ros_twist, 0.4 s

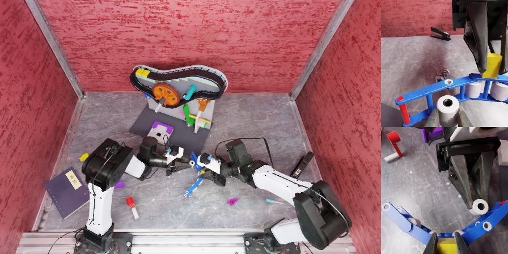R 239 -55 104, 13 79 -60, 98 -17 -2, 18. L 295 0 73, -4 -99 -16, -100 4 1, 21. Camera -132 21 962, 57 -3 -82, -1 -100 3

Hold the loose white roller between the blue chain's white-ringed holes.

right_twist: {linear: {x: -0.001, y: -0.001, z: -0.001}, angular: {x: 0.00, y: 0.01, z: 0.00}}
right_gripper: {position: 0.000}
left_twist: {linear: {x: -0.001, y: -0.005, z: 0.001}, angular: {x: 0.00, y: 0.00, z: 0.00}}
left_gripper: {position: 0.000}
